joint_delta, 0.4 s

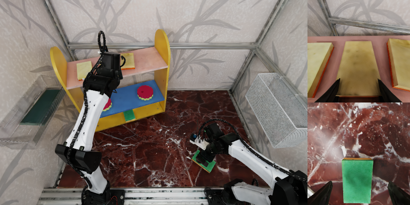R joints 21 69 41 -50 -7 -29, 196 -209 66, 15 18 -97, 77 -64 0, 93. L joints -15 100 122 -50 -32 -14, 469 276 423, 85 33 -40, 35 -94 -3, 58. Camera -116 60 879, 64 0 -77, 0 -100 0

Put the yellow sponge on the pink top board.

R498504499501497491501 L501491486514510502487
